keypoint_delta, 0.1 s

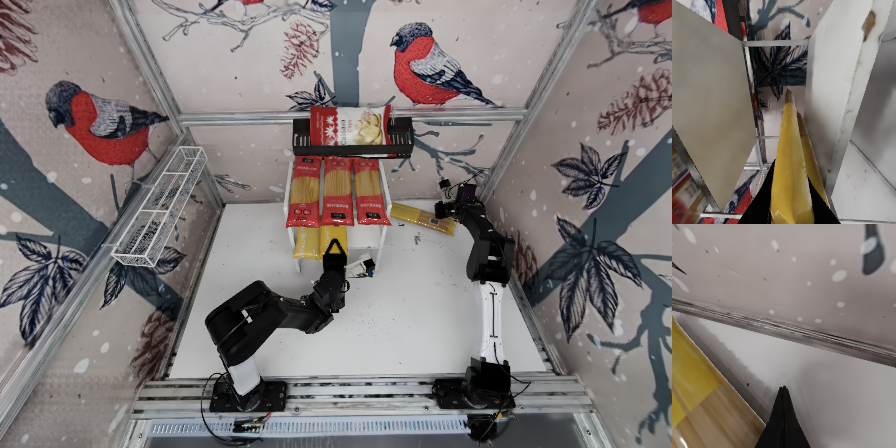R 418 865 802, -21 66 72, 96 1 27, 0. L -12 688 488, 1 -4 100, -2 100 4, 17. Camera 900, -1 77 64, 100 1 0

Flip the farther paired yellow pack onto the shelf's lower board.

R497519502504512489504512489 L498519497504492499504525502
